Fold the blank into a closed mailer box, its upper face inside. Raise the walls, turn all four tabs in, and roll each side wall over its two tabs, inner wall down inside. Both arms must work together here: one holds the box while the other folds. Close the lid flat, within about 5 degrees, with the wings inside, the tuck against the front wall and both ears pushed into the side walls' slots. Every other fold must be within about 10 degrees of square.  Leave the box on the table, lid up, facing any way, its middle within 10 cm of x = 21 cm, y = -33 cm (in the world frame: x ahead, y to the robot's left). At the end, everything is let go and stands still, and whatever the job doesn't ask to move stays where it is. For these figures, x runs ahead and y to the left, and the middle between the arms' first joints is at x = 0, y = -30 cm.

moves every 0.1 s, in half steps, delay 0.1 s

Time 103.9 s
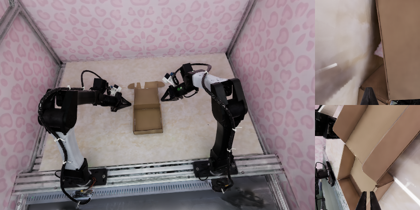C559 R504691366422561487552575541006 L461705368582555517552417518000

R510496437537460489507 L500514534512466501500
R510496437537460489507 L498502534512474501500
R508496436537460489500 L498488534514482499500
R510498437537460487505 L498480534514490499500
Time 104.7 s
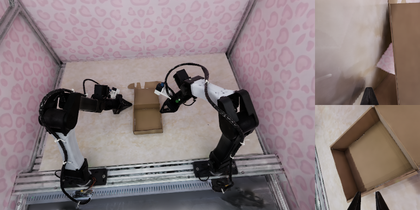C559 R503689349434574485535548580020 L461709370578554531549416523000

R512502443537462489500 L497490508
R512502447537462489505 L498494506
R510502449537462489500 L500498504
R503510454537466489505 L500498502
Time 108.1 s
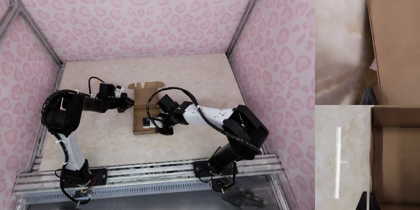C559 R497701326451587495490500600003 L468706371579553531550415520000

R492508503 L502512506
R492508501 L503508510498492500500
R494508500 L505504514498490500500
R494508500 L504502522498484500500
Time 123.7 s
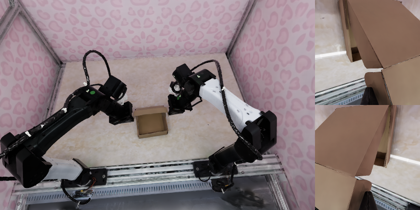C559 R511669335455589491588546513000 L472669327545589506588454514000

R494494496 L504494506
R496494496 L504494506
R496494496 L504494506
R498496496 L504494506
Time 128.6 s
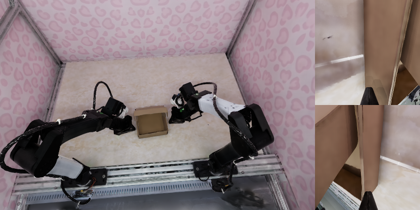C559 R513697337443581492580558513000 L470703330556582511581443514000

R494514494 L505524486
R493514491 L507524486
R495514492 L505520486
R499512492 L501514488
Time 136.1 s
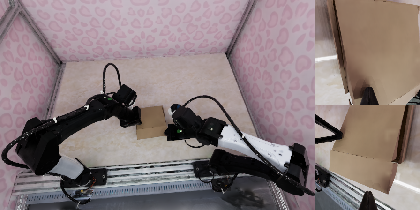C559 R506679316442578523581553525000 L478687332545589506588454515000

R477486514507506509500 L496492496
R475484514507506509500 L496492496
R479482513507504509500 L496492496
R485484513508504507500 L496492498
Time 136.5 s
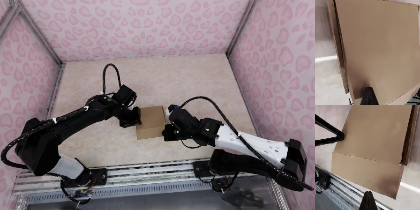C559 R503680316442578524581553524000 L478687331546589507588454515000

R489480513508504507500 L498494500
R491480513508504507500
R493480512508504507500
R493480512508504507500
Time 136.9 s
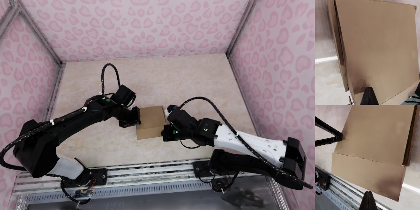C559 R503680316442578524581553524000 L478686331546588508587453514000

R493482510506502506500
R493484508504502506500
R496486506504500506500
R498492504
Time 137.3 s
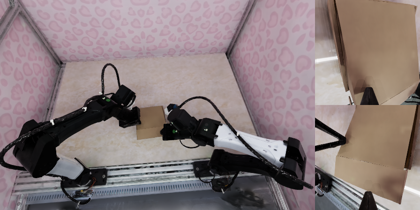C559 R502679317441576527581554524000 L478686331546588508587453514000

hold
hold
R502504500
R502504498
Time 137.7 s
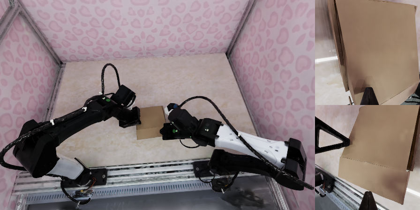C559 R501678318440575527580555525000 L478686331546588508587453514000

R502504498
R502504498
R502504498
R502504498
R502504498
R502504498
R498520496 L500516496
R497536492 L501530492500504500500
R497556490 L501538490
R499562490 L506534494
R494546494 L510522503
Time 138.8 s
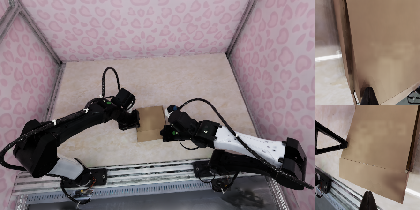C559 R502683317440575527580555525000 L476691329545589506588455515000

R494536498 L512518505
R494530500 L512518507
R496534500 L510520505
R498528498 L510516503
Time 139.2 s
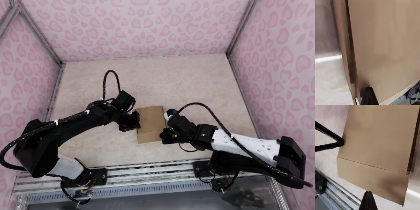C559 R501688316439575527579555526000 L477693329546589507588454514000

R498524502498504498500 L510518503
R498522504500506498500 L510520503
R500528504498506498500 L506522502
R502528502498506498500 L506520502
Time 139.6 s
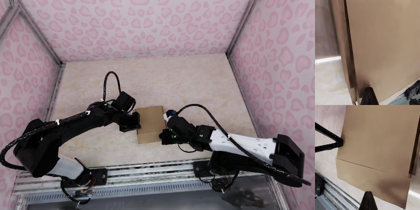C559 R501690316439575527579556526000 L477694329546588507587453514000

R502520500 L506518502
R502514500 L506518502
R504512500 L506520502
R504514498 L506522502
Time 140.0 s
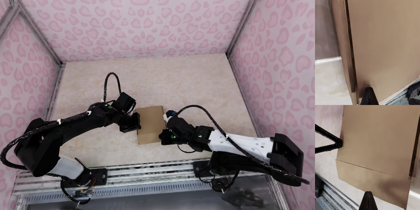C559 R500692317439574527579556525000 L477695329546588508587453514000

R506514498 L506518502
R506514498 L506514502
R502508498 L506512502
R500504498 L506512500
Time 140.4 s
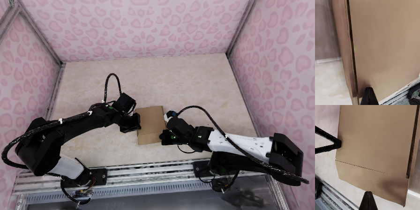C559 R501693317440575528580555523000 L477696329546588507587453514000

L506512500
L504510500
L502506500
L502506500
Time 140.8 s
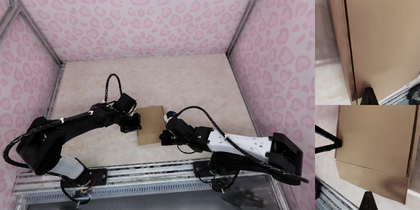C559 R501693317440575528580555523000 L478697329546588508587453513000

L500506498
L500506498
L500504498
L498504498
L498504498
L498504498
L498504498
L498504498
R502514496 L498504498
R505526492 L498504498
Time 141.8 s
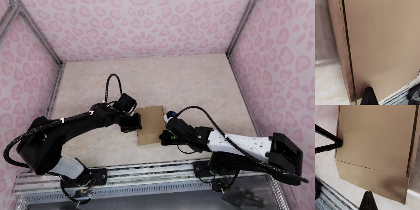C559 R501693317440575528580555523000 L478697329547588508587453513000

R507528492 L500504498
R502526498 L498504498
R496518506 L498504498
R495518508 L498504498
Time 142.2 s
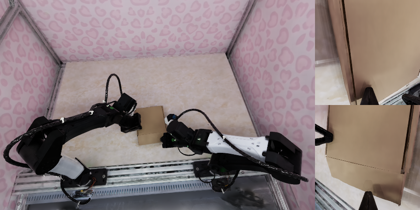C559 R502698315441576527581554523000 L478697329547588508587453513000

R496510506 L498504498
R497506508 L498504498
R495506510 L498504498
R499510508 L500504498
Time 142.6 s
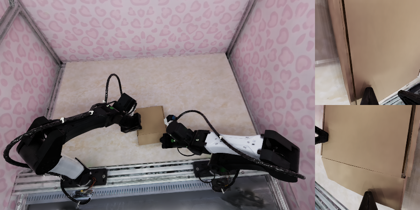C559 R502700315441576527580554524000 L478697329547588508587453513000

R499512508 L500504498
R499512510 L498504498
R499508510 L498504498
R500504506 L498504498
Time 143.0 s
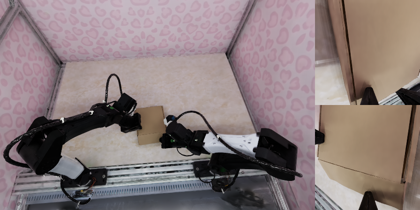C559 R501702316441576528581555523000 L478697329547588508587453513000

R500500504 L500504498
L498504498
L500504498
L498504498
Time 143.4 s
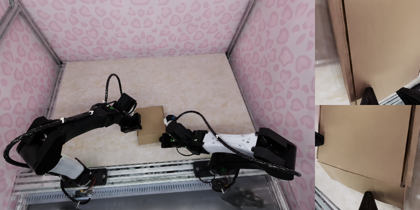C559 R501702317440575528580555523000 L478697329547588508587453513000

L498504498
L498504498
L498504498
L498504498
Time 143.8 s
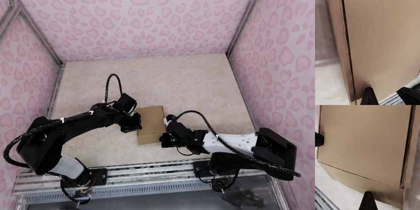C559 R501702317440575528580555523000 L478697329547588508587453513000

L498504498
L498504498
L498504498
R500506504 L498504498
R499510508 L498504498
R499514512 L498504498
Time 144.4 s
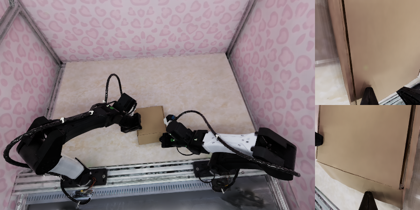C559 R501703317440575527580555523000 L478697329547588508587453513000

R497512516 L498504498
R493506518 L498504498
R491502517 L498504498
R491498513 L498504498
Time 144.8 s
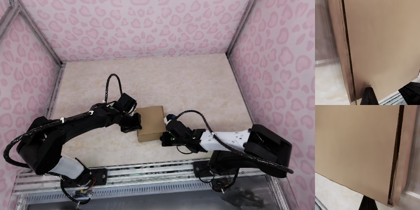C559 R502706319442577527581554522000 L478697329547588508587453513000

R489494513 L498504498
R489494513 L498504498
R489494513 L498504498
R489490513 L498504498
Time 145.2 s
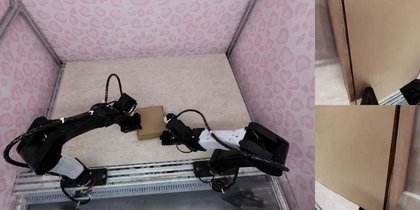C559 R502707321442577527581554522000 L478697329547588508587453513000

R487488515 L498504498
R487486517 L500504498
R487484515 L498504498
R485482513504498504500 L498504498
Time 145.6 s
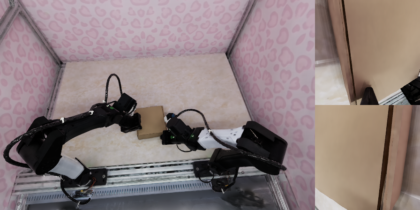C559 R502708322442577527582553522000 L478697329547588508587453513000

R483480511506498504500 L498504498
R483480511504498504500 L498504498
R483480511504498504500 L500504498
R483480511504500506500 L498504498
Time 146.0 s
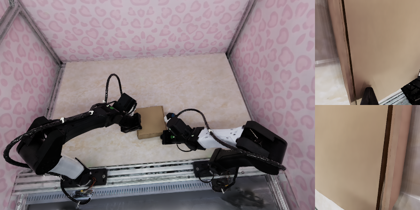C559 R502709322442577527582553523000 L478697329547588508587453513000

R487486509 L498504498
R492490505 L496504496
R494492506 L496504496
R494492506 L496504496
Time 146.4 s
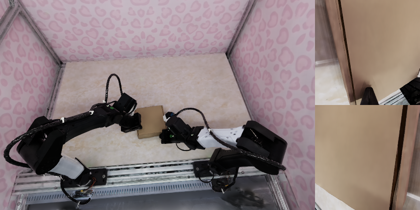C559 R501707323441576527580554524000 L478697330547588508587452513000

R496496504 L496504496
R498496504 L496504496
R498496504 L496504496
R498496504 L496504496
R498496502 L496504496
R498496502 L496504496
R498498502 L496504496
R498498504 L496504496
R498498502 L496504496
R498498502 L496504496
R498498502 L496504496
R507494490 L496486496
R516492477 L496468496
R544484479 L475466482
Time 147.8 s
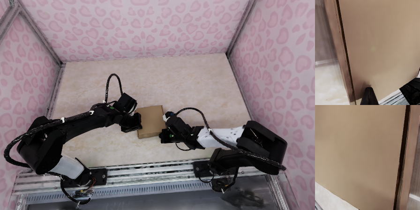C559 R500705323440575528580556524000 L478697329547588508587453513000

R578490479 L454462471
R586514476491498485500 L454464475
R598530469485494479500 L446464470
R601538457482488477500 L444468472
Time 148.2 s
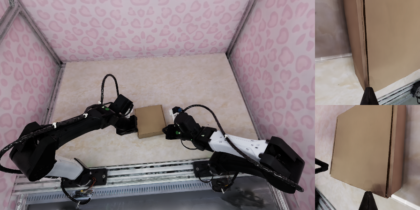C559 R506695327435567537576560524000 L473695325544590505589455513000

R592540452481488479500 L452472475
R577542459467480482517 L454484475505498482525
R561552462451470485517 L456496475506498470525
R543546463451472487512 L467498480506498472517
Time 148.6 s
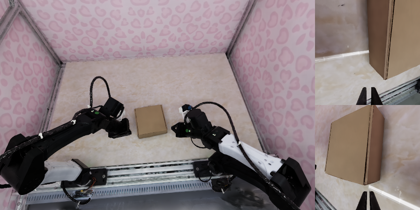C559 R518694329438570537579558522011 L463696320545589506588455515015

R525524460454468497517 L483490491510502469526
R513510451460464503517 L494482502516504465526
R519504463462472505509 L490484499514502465513
R517508459464474505500 L492482499514504469500
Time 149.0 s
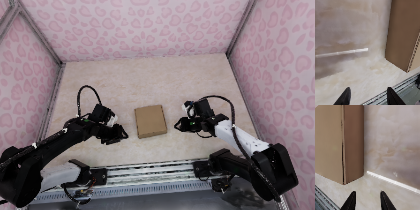C559 R524697332440578520580557517033 L457700316553585507583447518049

R511508453464476505517 L506474506514506475500
R511506453466478506517 L511472511513506481500
R509504455466480506509 L513470511513504485500
R511502455465482508500 L511472511513502489500
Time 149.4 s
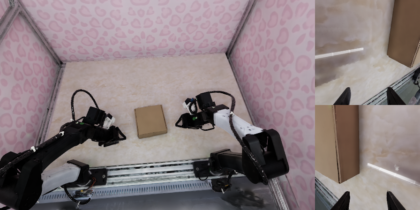C559 R526698334439579508579559517050 L455700315559581507579441516049

R509500455465484508500 L509474511511500489500
R509498455465484508500 L509476511511500491500
R503498452469486508500 L507480509507500492500
R499498450473490508500 L504488506504500494500
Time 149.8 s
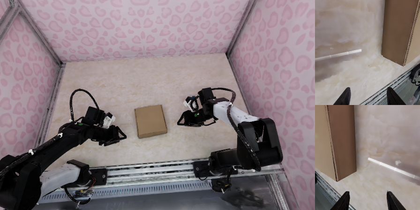C559 R529698335439579500578560516050 L456698315561578510577438513049

R498498446476492506500 L502494504
R496498448477494506500 L502496504
R495498452477494506500 L502496502
R495498454477496506500
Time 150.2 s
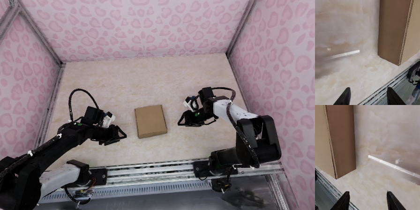C559 R529698334439579497578561517050 L456697316563577511576436513049

R497498458479496507500
R499500464484498505500
R500502474486498501500
R501504480490500499500
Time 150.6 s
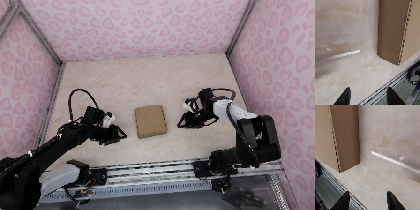C559 R528697331436577492575564515050 L456697316563577511576436513049

R503506488494500500500
R502504494
R502504496
R502504498
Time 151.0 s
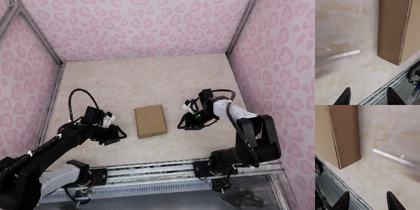C559 R528697329436576489575565513050 L456697316563577511576436513049

hold
hold
hold
hold
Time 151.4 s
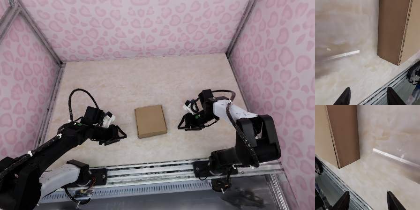C559 R528697329436576489575565513050 L456697316563577511576436513049

hold
hold
hold
hold
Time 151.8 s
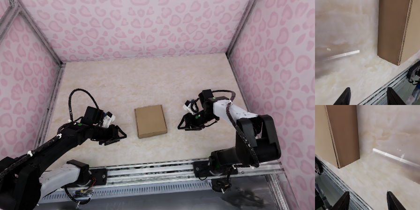C559 R528697329436576489575565513050 L456697316563577511576436513049

hold
hold
hold
hold
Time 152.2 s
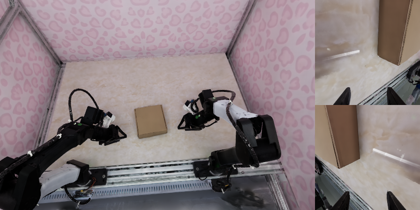C559 R528697329436576489575565513050 L456697316563577511576436513049

hold
hold
hold
hold
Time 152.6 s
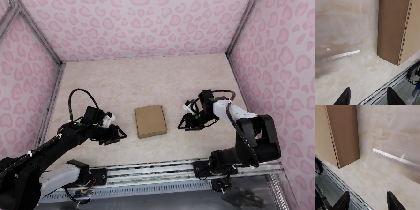C559 R528697329436576489575565513050 L456697316563577511576436513049

done
